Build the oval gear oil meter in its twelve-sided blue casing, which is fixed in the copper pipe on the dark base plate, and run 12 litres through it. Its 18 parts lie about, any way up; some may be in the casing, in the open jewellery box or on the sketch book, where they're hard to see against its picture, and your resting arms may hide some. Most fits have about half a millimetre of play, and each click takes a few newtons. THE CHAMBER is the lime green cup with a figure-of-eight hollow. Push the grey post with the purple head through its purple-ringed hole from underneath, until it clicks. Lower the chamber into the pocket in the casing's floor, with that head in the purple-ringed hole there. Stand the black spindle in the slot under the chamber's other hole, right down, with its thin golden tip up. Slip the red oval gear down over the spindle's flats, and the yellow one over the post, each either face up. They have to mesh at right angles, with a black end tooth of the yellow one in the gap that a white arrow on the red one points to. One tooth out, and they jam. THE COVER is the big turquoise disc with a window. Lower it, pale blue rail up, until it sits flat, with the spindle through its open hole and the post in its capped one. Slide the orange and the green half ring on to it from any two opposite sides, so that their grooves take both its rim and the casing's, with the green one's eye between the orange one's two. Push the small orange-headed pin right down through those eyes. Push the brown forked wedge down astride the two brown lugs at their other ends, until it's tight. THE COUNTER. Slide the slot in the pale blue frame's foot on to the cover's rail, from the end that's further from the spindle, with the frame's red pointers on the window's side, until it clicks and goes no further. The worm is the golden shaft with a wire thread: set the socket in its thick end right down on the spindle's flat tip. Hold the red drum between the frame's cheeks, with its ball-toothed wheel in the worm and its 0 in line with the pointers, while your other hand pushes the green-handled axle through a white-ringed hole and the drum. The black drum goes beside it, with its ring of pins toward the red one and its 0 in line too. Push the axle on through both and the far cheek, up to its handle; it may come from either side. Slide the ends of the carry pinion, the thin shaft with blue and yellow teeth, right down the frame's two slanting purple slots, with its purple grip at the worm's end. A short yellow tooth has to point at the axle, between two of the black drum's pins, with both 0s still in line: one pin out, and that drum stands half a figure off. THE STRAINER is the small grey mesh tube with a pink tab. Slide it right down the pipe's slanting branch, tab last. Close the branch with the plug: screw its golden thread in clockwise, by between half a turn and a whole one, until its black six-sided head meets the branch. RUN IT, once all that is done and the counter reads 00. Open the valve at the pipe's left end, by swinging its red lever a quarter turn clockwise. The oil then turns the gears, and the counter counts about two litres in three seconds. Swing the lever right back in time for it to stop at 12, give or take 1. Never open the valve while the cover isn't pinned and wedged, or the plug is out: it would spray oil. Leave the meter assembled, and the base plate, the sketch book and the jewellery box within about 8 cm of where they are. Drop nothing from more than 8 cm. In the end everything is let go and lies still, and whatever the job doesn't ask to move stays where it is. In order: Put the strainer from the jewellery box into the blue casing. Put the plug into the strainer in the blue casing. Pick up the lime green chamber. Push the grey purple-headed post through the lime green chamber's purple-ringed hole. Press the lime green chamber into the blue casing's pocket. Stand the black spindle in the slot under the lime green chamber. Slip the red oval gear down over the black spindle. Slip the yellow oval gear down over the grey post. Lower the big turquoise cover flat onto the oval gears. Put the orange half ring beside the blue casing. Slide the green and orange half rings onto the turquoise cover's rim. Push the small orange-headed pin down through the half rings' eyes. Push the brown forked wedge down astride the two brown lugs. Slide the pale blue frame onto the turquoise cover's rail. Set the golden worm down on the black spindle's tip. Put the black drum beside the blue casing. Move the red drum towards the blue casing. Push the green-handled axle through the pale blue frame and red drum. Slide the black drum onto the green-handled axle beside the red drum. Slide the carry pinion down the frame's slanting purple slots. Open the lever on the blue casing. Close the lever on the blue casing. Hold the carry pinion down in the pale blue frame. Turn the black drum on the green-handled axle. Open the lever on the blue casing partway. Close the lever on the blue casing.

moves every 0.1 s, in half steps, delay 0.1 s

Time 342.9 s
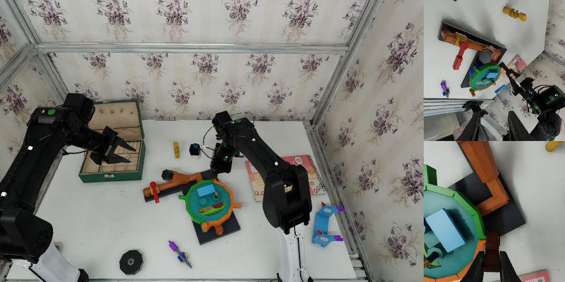C550 R503691374472596505518500598016 L439653364562576518547446570031

R501496502
R501496502
R498496501
R498496501
R498496501
R500496500
R498496501
hold
R494496499
R491496495500498503490
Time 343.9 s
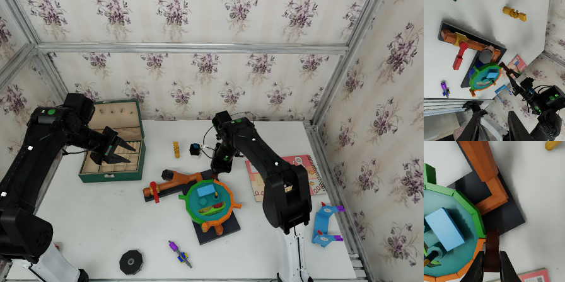C550 R503690374472596505518500598016 L439653364562576518547446570031

R492498496
R492498496
R492498496
R492498496
R492498496
R492498496
R493498498
R495498497
R495498497
R495498497
R496498498
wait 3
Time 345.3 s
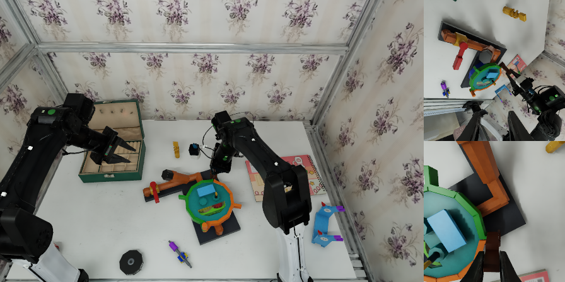C550 R503690374471596505517500599016 L439653364562576518547446570031

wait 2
R500502500
hold
R500506500
R502508499
R502510499
R502512496
R502516496
R502522496
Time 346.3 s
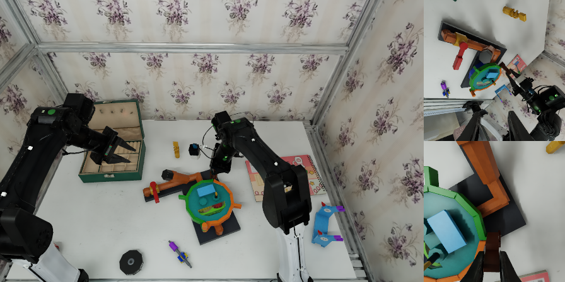C550 R502690374471596505517500599016 L439653364562576518547446570031

R502524496
R502530496
R500536497
R502534499
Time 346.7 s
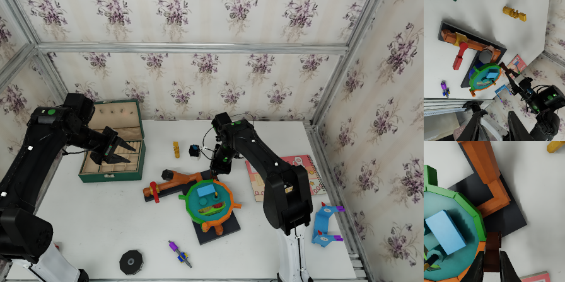C550 R503692374471596505517500599016 L439653364562576518547446570031

R500532500
R500532500
R500528500
R500522500
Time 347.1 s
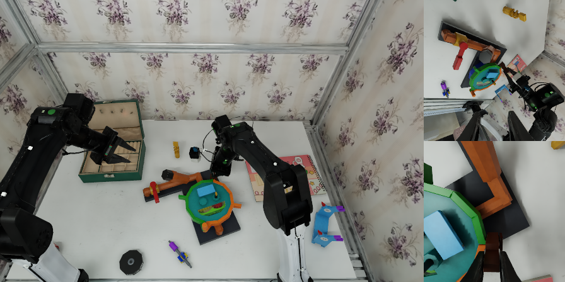C550 R503694374471596505517500599016 L439653364562576518547446570031

R500520500
R500520500
R500518500
R500514500
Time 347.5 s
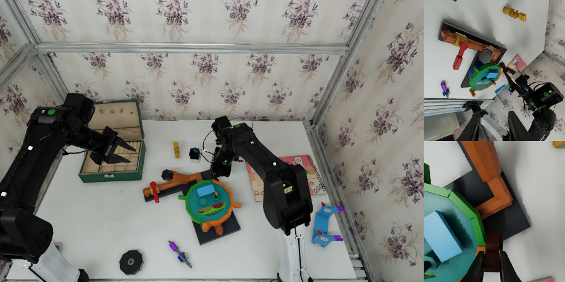C550 R503695374471596505517500599016 L439653364562576518547446570031

R500512500
R500512500
R500512500
R500510500
R501510502499500498506
R501510502
R504518499498500497500
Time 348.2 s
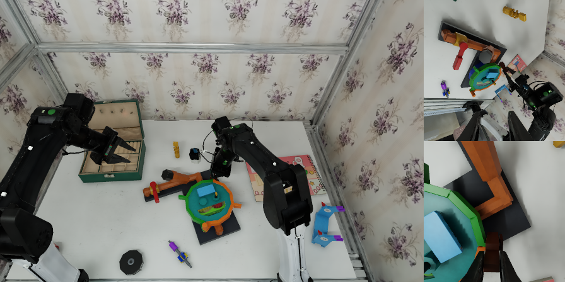C550 R503695374471596505517500599016 L439653364562576518547446570031

R506524495496500495500
R508532494492500493500
R509536493491500492500
R513542490490500490500
R516548488489500489500
R518556484485500487500
R518560484485502487500
R521564481483502485500
R522570480482502484500
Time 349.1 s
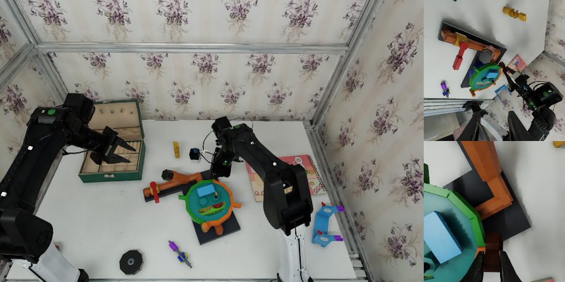C550 R502696374471595505517500599016 L439653364562576518547446570031

R526574477480502480500
R527580476477502480500
R527584473477502480500
R527582473477502480500
R529582475477502480500
R527582473477502480500
R527582473477502480500
R527582473477502480500
R529582475477502480500
R529582475477502480500
R527582473477502480500
R514538489490500490490
R501494502501500502490
R501496502500500500514
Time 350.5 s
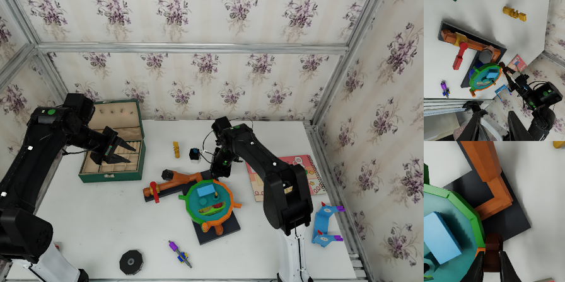C550 R502696374470595505517500599016 L439653364562576518547446570031

R501498502500500500513
R501500502500500500510
R503498498
R503498495
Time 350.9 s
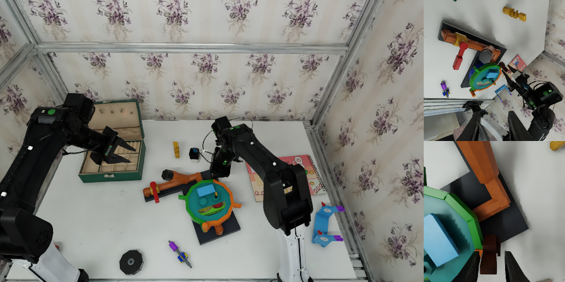C550 R502696375470595507517499599028 L439653364562576518547446570031

R505498493
R512482493
R519464495
R522448496
R520434497
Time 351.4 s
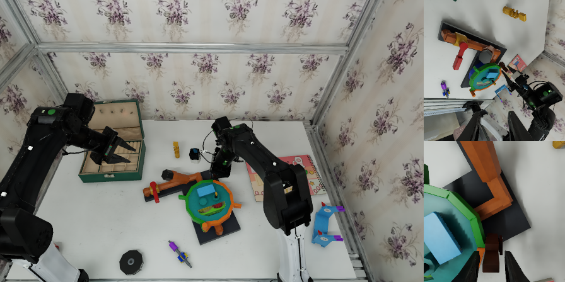C550 R502695374470595505517500599028 L439653364562576518547446570031

R510432497498508491477
R498432494494514482477
R498458497495514481490
R505496486491514479500
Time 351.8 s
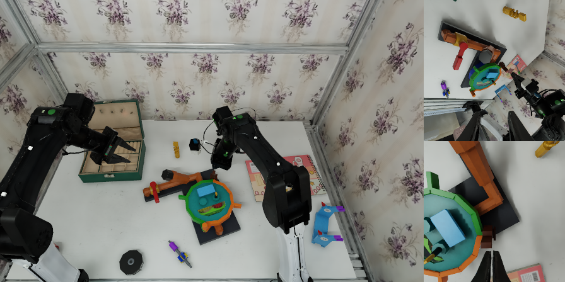C550 R502684376471595508520498598001 L439653364562576518547446570031

R517524479488512479505
R520524490492512481505
R516520498496510485500
R513520497497510487500
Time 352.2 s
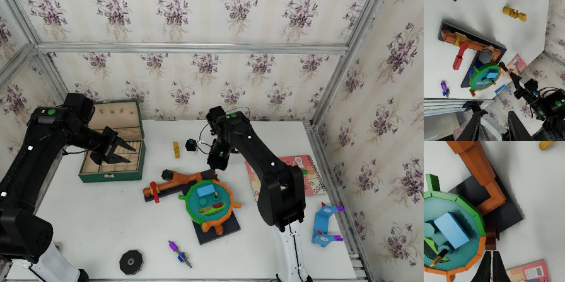C550 R502686375478597505524500597001 L439653364562576518547446570031

R510516497499508488500
R509512498500506490500
R508506501501504492500
R508502501502504493500
